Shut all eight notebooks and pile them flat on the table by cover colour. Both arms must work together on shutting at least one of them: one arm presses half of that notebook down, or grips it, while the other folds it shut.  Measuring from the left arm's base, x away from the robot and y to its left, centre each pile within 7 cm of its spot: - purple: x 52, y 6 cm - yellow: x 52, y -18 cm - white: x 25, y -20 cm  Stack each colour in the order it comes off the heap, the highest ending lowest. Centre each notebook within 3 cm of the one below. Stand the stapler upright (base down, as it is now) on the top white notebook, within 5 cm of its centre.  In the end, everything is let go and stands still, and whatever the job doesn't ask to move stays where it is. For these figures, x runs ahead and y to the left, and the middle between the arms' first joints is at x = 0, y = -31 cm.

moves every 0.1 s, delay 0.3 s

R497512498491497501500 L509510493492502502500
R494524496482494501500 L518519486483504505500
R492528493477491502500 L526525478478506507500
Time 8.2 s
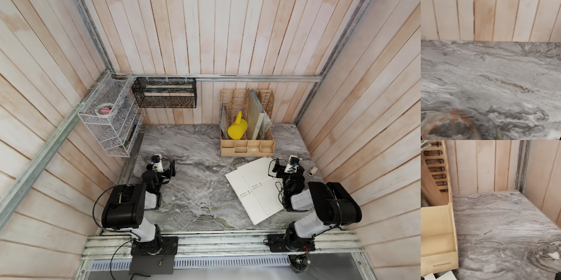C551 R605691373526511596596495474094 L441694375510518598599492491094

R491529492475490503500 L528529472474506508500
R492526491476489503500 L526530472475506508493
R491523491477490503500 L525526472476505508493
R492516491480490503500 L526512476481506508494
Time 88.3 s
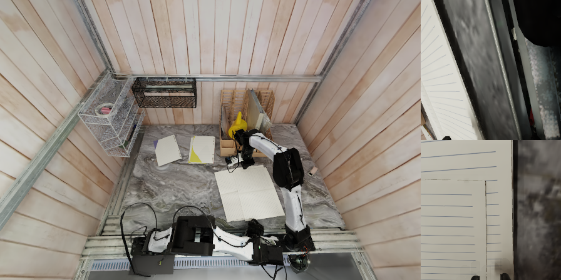C551 R552714374503599489485511598017 L553716299524568569476573436055

R516517498500501500500
R514520500
R507514508504501502500
R503508509504500501500
R503507509503500500500
R503506504501501500500
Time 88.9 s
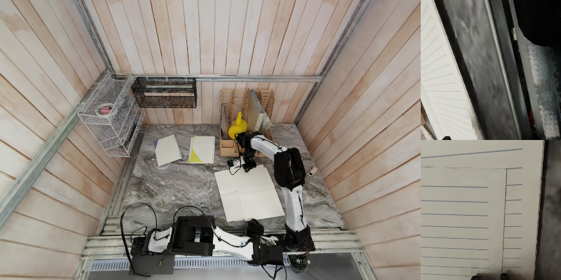C551 R554718371502599486485514598017 L553716299524568569476573436055

R503505500500501500500
R504505496498501499500
R504505492497501499500
R504505487495501498500
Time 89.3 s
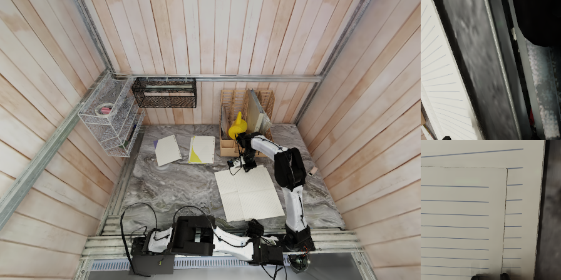C551 R555718371502599486484514598017 L553716299523568569476573436055

R504505483494501498500
R505504479494501498500
R505504475494501498500
R506503468493501498500
R506504466493501498500
R504502468494501498500
R502503471494501498500
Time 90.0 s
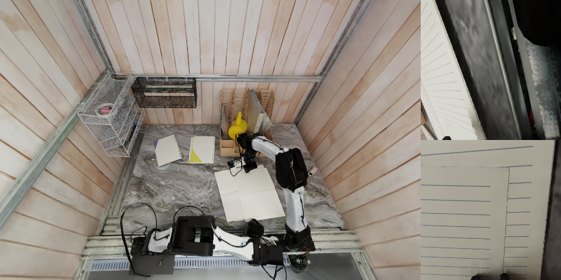C551 R555718370502599487485513598017 L552716299523568569476573436055

R500503475495501499500
R500503477496501499500
R499503477496501499500
R499502477495501499500
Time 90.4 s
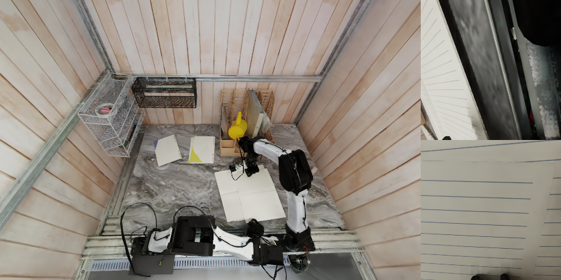C551 R557718364503599485485515598017 L552716299523568569476573436055

R499501479495501499500
R499502480495501499500
R499502481495500500500
R498502483496500500500
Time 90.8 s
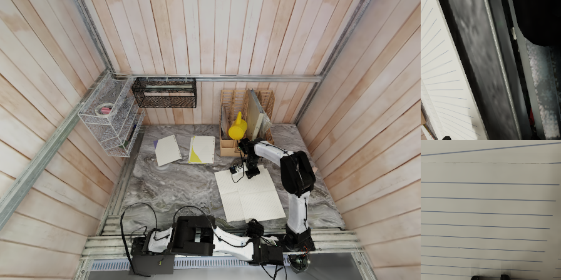C551 R557718361503599485486515598017 L552716299523568569476573436055

R498502484496500500500
R498502485495500500500
R498501486495500500500
R500500500500500500500
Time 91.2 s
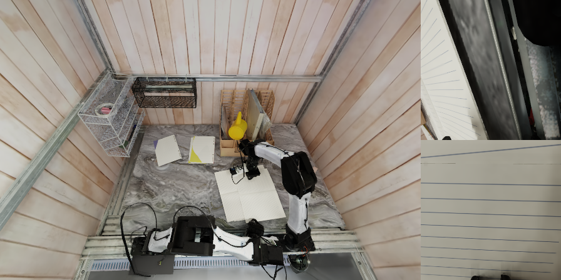C551 R557718359503599485486515598017 L552716299523568569476573436055

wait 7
R500474491499510500500
R500449483498519500500
R496432479502534503500
R489421485510545507500
R488423484515550508500
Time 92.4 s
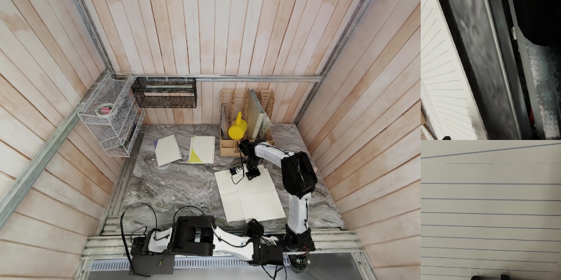C551 R558717357504598483489517598017 L552716299523568569476573436055

R490431480514551508500
R494440476513550508500
R496444475512550507500
R499444476514550507500
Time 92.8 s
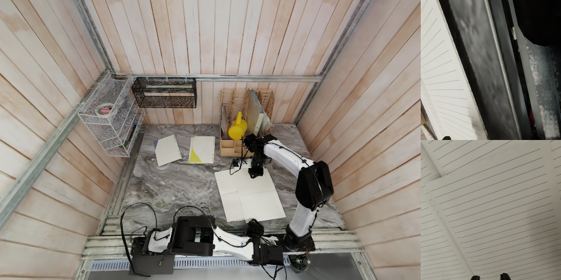C551 R557696351496600491527509596017 L552716299523568569476573436055

R502443477516550506500
R506444479517549505500
R508444480518549504500
R509444485519548504500
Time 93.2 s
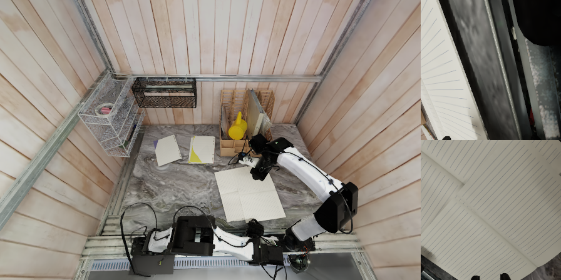C551 R555680341490599506566502576017 L552716299523568569476573436055

R508442488521546505500
R494440489521529510500
R480439488520513514500
R483453495516506513500
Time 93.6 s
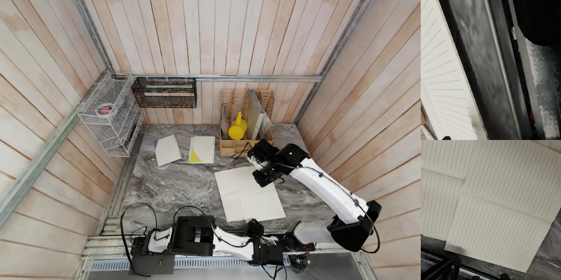C551 R555666331496598520590494544017 L552716299523568569476573436055

R493469503512505510500
R501482508509506506500
R502484510509505506500
R500484510509504506500
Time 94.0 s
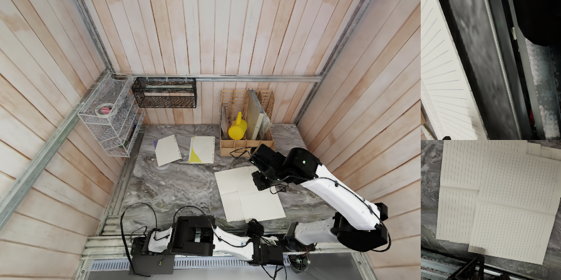C551 R549654325492594533594496534017 L552716299523568569476573436055

R500484510509504506500
R498485509508503506500
R497487507506502506500
R496491505504501504500
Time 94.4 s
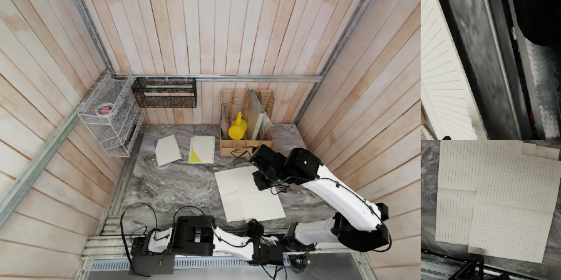C551 R550653325493594534595495531017 L552716299523568569476573436055

R497496503502500502500
R498499502
hold
hold
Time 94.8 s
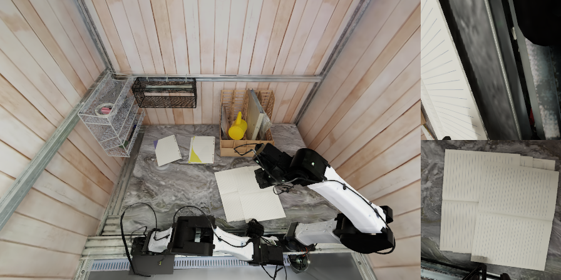C551 R550649327490591540596498529017 L552716299523568569476573436055

hold
R490514512499479498500
R481527525498458497500
R479543535497442493500
R477548537497433492500
